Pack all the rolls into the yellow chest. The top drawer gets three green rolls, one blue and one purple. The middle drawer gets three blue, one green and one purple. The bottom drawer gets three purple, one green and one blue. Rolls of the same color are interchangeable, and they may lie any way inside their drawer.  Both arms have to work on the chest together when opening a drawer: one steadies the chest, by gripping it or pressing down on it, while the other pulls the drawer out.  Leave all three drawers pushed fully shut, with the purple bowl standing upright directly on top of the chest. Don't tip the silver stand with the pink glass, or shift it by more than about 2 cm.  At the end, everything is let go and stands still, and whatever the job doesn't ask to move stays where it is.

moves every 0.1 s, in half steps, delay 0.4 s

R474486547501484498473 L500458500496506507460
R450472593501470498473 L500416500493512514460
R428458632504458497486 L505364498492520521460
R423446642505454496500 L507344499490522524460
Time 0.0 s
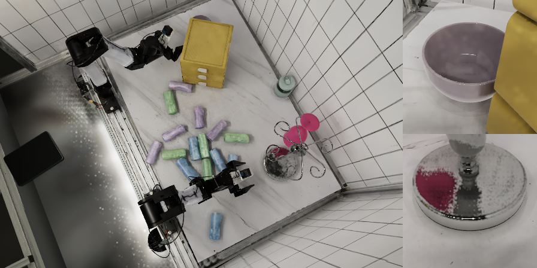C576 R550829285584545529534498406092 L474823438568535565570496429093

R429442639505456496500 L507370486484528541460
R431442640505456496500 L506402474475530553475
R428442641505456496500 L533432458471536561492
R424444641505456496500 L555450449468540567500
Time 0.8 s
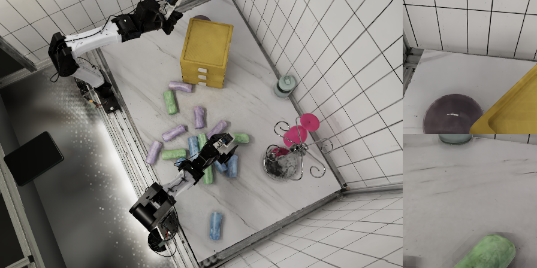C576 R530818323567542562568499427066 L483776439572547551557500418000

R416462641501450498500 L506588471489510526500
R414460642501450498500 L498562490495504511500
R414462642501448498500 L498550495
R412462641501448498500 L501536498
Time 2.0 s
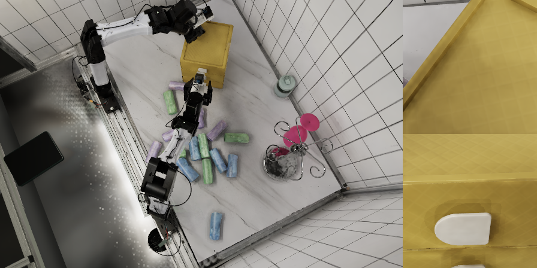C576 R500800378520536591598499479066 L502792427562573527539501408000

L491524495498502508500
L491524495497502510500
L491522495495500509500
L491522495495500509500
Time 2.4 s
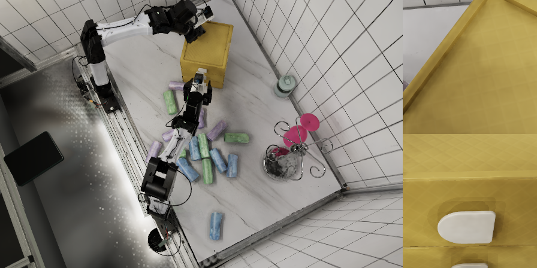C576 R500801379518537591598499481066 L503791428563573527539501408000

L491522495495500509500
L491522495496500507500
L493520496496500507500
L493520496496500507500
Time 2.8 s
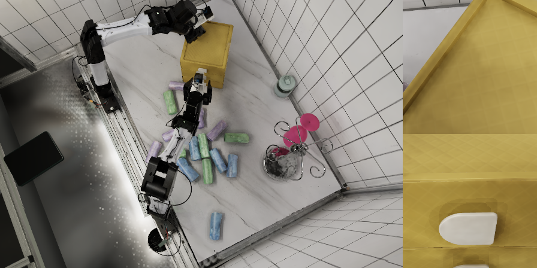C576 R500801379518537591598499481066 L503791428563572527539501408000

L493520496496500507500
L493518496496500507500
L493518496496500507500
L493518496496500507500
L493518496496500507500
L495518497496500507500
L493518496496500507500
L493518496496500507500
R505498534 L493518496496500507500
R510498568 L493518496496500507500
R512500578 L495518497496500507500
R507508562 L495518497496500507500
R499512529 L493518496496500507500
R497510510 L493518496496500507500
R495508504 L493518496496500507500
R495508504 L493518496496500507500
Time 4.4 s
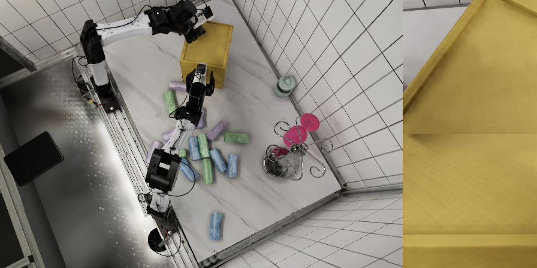C576 R502799390518535592598498482066 L503791428563572528539501408000

R495508506 L493518496496500507500
R495508504 L493518496496500507500
R495508506 L493518496496500507500
R493508505 L493518496496500507500
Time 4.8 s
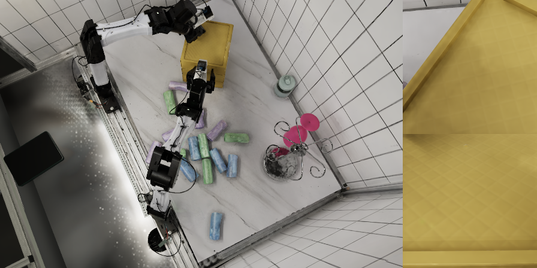C576 R503799391518536592598498482066 L503791428563572528539501408000

R493508505 L493518496496500507500
R494508504 L493518496496500507500
R495506504 L493518496496500507500
R496504503 L493518496496500507500
R496504503 L493518496496500507500
L493518496496500507500
L493518496496500507500
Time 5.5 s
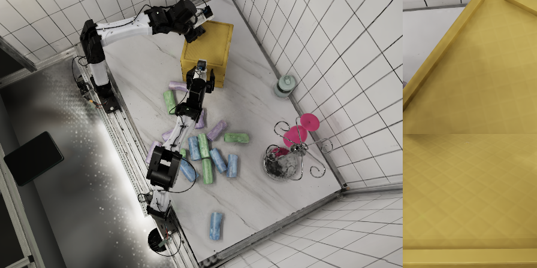C576 R502800391518537591598498481066 L503791428563572528539501408000

L494518495496500507500
R497502501502500501460 L493518496496500507500
R499502502502500501460 L493518496496500507500
R500498500502500501467 L493518496496500507500
R504494500502500501479 L494518495496500507500
R501494480502500501479 L494518495496500507500
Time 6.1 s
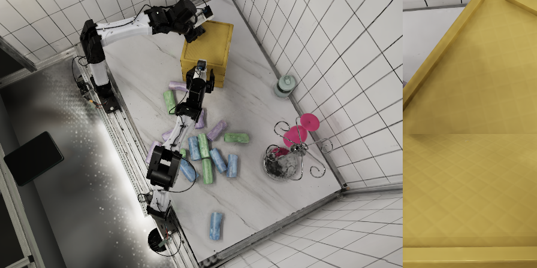C576 R502801391518537591598498481048 L503791428563572528539501408000

R498496461502500501479 L494518495496500507500
R490498419 L494518495496500507500
R481498378 L494518495496500507500
R478498354 L494518495496500507500
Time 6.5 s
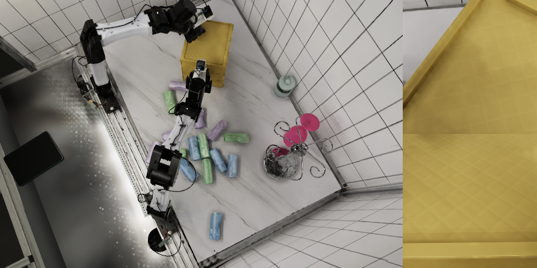C576 R501801392518537591598498481036 L503791428563572528539501408000

R479496352 L494518495496500507500
R478496354 L494518495496500507500
R478496354 L494518495496500507500
R479496379 L494518495496500507500
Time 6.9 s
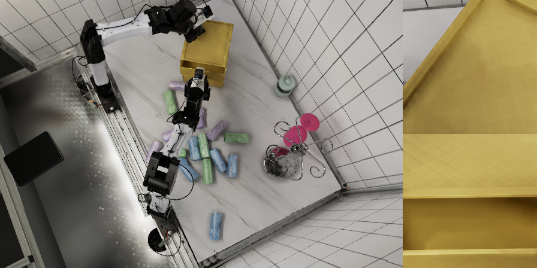C576 R499801381518535592598498481036 L503791428563572528539501408000

R482494403 L493518496496500507500
R490494441 L493518496496500507500
R494494463 L494518495496500507500
R497494476 L494518495496500507500
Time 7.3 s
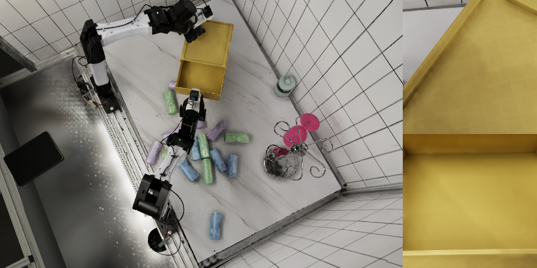C576 R495801360518536592598499481036 L503791428563572528539501408000

R497494476 L493518496496500507500
R496494478 L494518495496500507500
R496494478 L494518495496500507500
R497494480 L494518495496500507500
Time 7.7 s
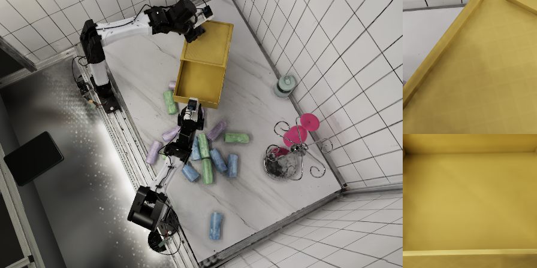C576 R494801353518536592598499481036 L503791428563572528539501408000

R499494488 L493518496496500507500
R498494495 L493518496496500507500
R498494499 L493518496496500507500
R499494502 L493518496496500507500
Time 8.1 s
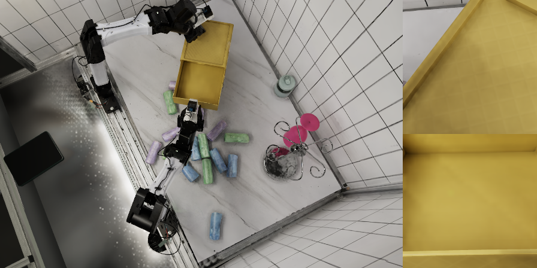C576 R494801351518537591598499481036 L503791428563572528539501408000

R499494502 L493518496496500507500
R498494504 L493518496496500507500
R498494504 L493518496496500507500
R498494504 L493518496496500507500
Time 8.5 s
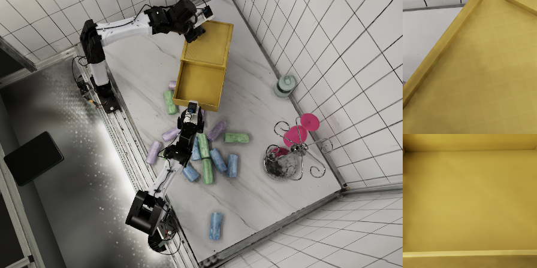C576 R494801350518537591598499481036 L503791428563572528539501408000

R499494502 L493518496496500507500
R498494504 L493518496496500507500
R498494504 L493518496496500507500
R499494502503500499521 L493518496496500507500
R499494502503500499521 L493518496496500507500
R499494502503500499517 L493518496496500507500
R504502500 L493518496496500507500
R507508499 L493518496496500507500
R507510499 L493518496496500507500
R498512468495506502500 L493518496496500507500
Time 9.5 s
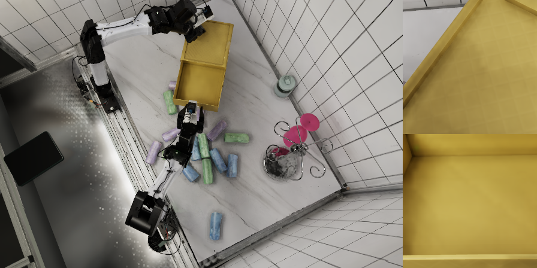C576 R493800350516536592599499483055 L503791428563572528539501408000

R490514436494508504500 L493518496496500507500
R460532424470526527500 L493518496496500507500
R439550431448542554500 L493518496496500507500
R423576440426554574500 L493518496496500507500
R420596437412562588500 L493518496496500507500
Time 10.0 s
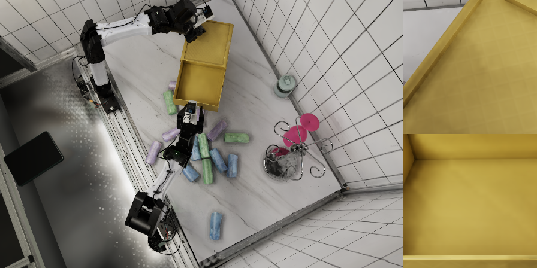C576 R492799349516535592599499483055 L503791428563572528539501408000

R419618416405586566515 L493518496496500507500
R408636399399600540515 L493518496496500507500
R416648396402598515508 L493518496496500507500
R451642403413596498500 L493518496496500507500
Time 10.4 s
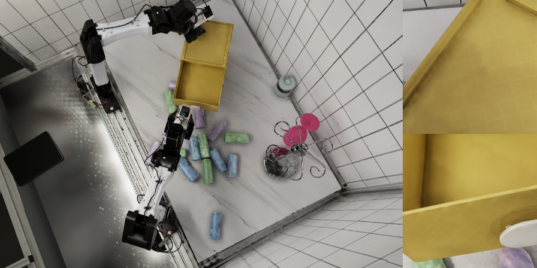C576 R481799342517552583594518470055 L503791428563572528539501408000

R504606421441576488500 L493518496496500507500
R531568444465552484500 L493518496496500507500
R533526458482528486500 L493518496496500507500
R525510472488514487500 L493518496496500507500
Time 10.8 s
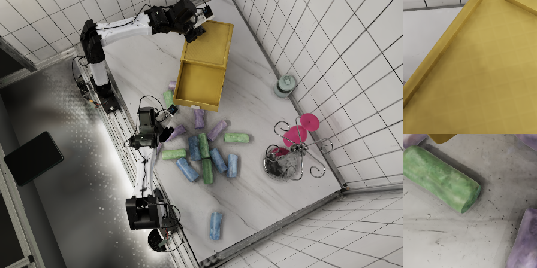C576 R460816337521586546572518433070 L503791428563572528539501408000

R521510472486508488500 L493518496496500507500
R518510473485506490500 L493518496496500507500
R517510475485504490500 L493518496496500507500
R517510475485502490500 L493518496496500507500
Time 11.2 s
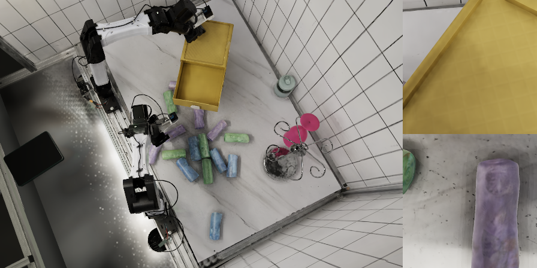C576 R460826332531591526553506415070 L503791428563572528539501408000

R515510479487502491500 L493518496496500507500
R510506485490502493500 L493518496496500507500
R506502492495500497500 L493518496496500507500
R504500497 L493518496496500507500
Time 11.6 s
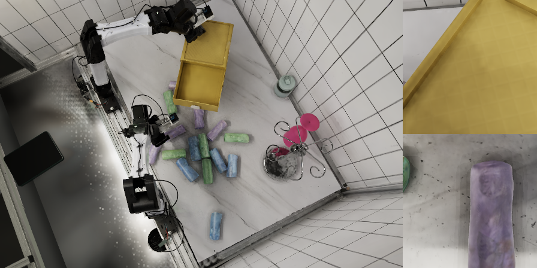C576 R461826331533591525551505414070 L503791428563572528539501408000

L494518495496500507500
R501498503 L493518496496500507500
R498498504 L493518496496500507500
R498498504 L493518496496500507500
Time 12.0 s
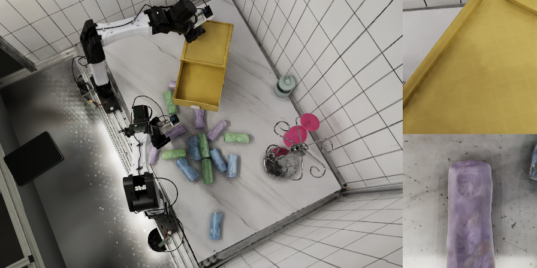C576 R462827328536591519551498414070 L503791428563572528539501408000

R498498504 L493518496496500507500
L493518496496500507500
L493518496496500507500
L493518496496500507500
L493518496496500507500
R507526508 L493518496496500507500
R518554514502502501500 L493518496496500507500
R524576515 L493518496496500507500
R524596510 L493518496496500507500
R523600512 L493518496496500507500
R515570510 L493518496496500507500
R509556509 L493518496496500507500
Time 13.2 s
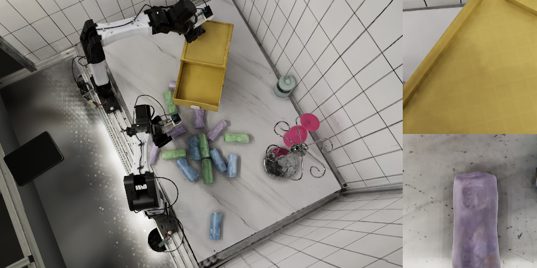C576 R465830331537591521550500413070 L503791428563572528539501408000

R504546509 L493518496496500507500
R501548503499498502460 L493518496496500507500
R499550493495498502460 L493518496496500507500
R497538487495498502462 L494518495496500507500
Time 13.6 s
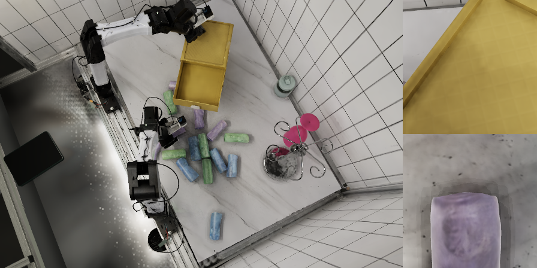C576 R469842332537591519549498413070 L503791428563572528539501408000

R497530485495498502482 L493518496496500507500
R496494482494500504486 L493518496496500507500
R497460480494500504486 L493518496496500507500
R496424482494500504486 L493518496496500507500
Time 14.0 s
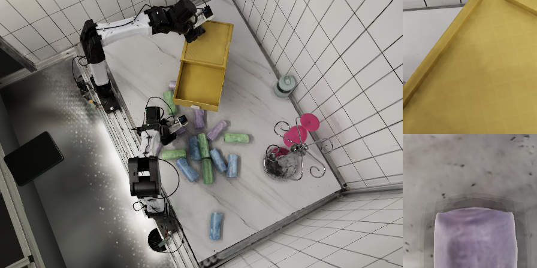C576 R470845334537590521549500413031 L503791428563572528539501408000

R497392489 L493518496496500507500
R497414492 L493518496496500507500
R497454483 L493518496496500507500
R497496471490500502490 L493518496496500507500
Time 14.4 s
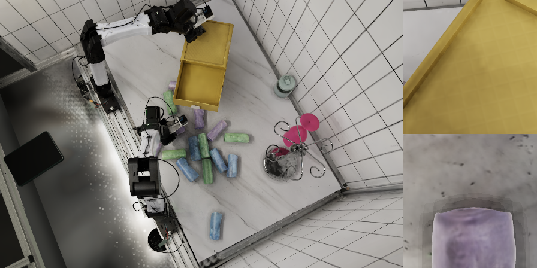C576 R470842334537591519550498413029 L503791428563572528539501408000

R498508474490500502490 L493518496496500507500
R497506483495500502490 L493518496496500507500
R497504485 L493518496496500507500
R497504487 L493518496496500507500
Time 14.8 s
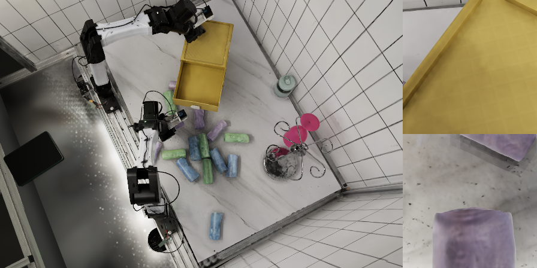C576 R470831336537590523550502413029 L503791428563572528539501408000

R498504490 L493518496496500507500
R499500493 L493518496496500507500
L493518496496500507500
R500496500 L493518496496500507500
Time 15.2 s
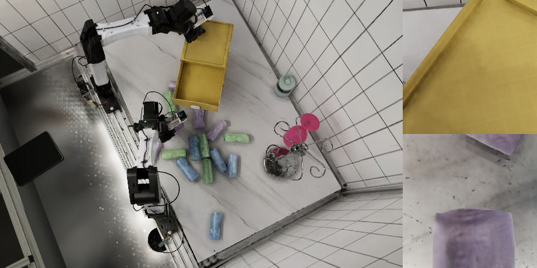C576 R470831334537591520550499413029 L503791428563572528539501408000

L493518496496500507500
L493518496496500507500
L493518496496500507500
L493518496496500507500
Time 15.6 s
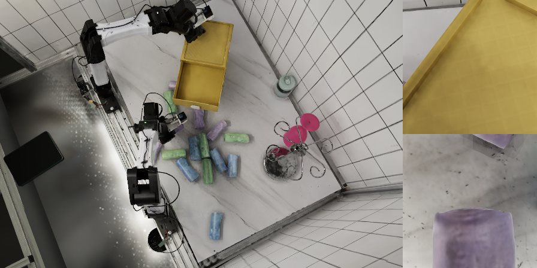C576 R469832333536591519550499413029 L503791428563572528539501408000

R513450496515510501490 L494518495496500507500
R530398490530522502490 L493518496496500507500
R542352488545530505490 L493518496496500507500
R548334489551536506490 L493518496496500507500
R554338509553538507490 L493518496496500507500
R556346526554540509490 L493518496496500507500
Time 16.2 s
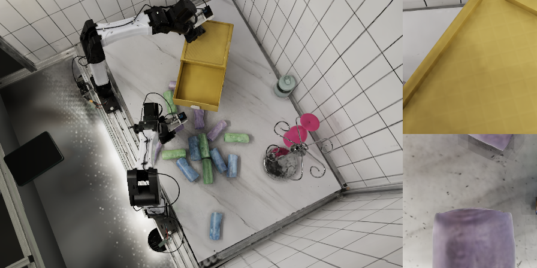C576 R470829332536591522549501413029 L503791428563572528539501408000

R565366558558542509490 L493518496496500507500
R567378584562544511490 L493518496496500507500
R567404620566542511490 L493518496496500507500
R567426651568540512490 L493518496496500507500
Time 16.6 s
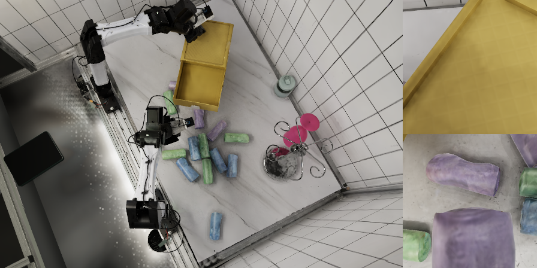C576 R479800331539582541530531410029 L503791428563572528539501408000

R568454670566536511490 L493518496496500507500
R569460677567534510490 L493518496496500507500
R566466673564532506490 L493518496496500507500
R563472667563530505490 L493518496496500507500
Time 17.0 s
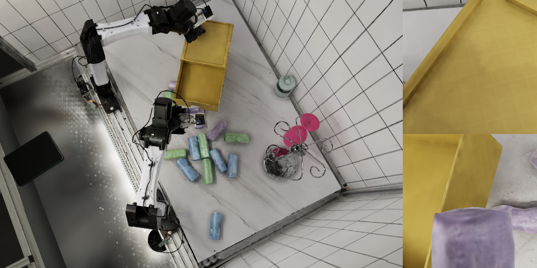C576 R488785341545572553512554417029 L503791428563572528539501408000

R548508639548522502490 L493518496496500507500
R537540613534516499490 L493518496496500507500
R526566594523510498490 L493518496496500507500
R524576589518508496490 L493518496496500507500
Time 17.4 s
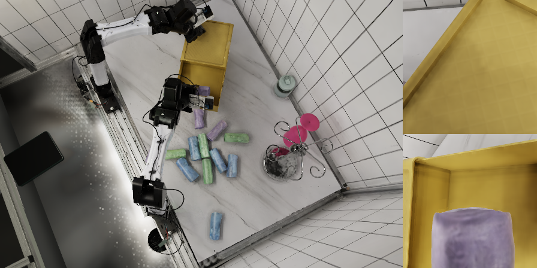C576 R497786365550561561496573431029 L503791428563572528539501408000

R520560575516506495490 L493518496496500507500
R516542560515504497490 L493518496496500507500
R512510542515504497490 L493518496496500507500
R510488532515504497490 L493518496496500507500
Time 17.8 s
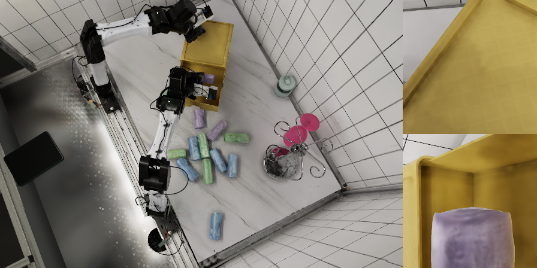C576 R501795380553555565490579440029 L503791428563572528539501408000

R509492527511504497490 L493518496496500507500
R508494524511504497490 L493518496496500507500
R508494524509504496490 L493518496496500507500
R509496522509504496490 L493518496496500507500
